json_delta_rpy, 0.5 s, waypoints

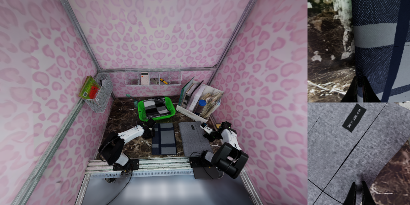R 186 -371 63, 31 25 -91, 58 -81 -3, 9. L 208 95 39, 8 -25 -96, -4 -97 25, 9. Camera -108 66 898, 64 0 -77, -3 -100 -2

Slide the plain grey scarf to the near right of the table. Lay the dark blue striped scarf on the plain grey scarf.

{"right": {"position": {"x": 5.0, "y": -3.6, "z": 2.0}, "rotation": {"roll": -0.7, "pitch": -1.1, "yaw": 0.1}, "grip": 0.49}, "left": {"position": {"x": 0.1, "y": 0.0, "z": 0.2}, "grip": 0.00}}
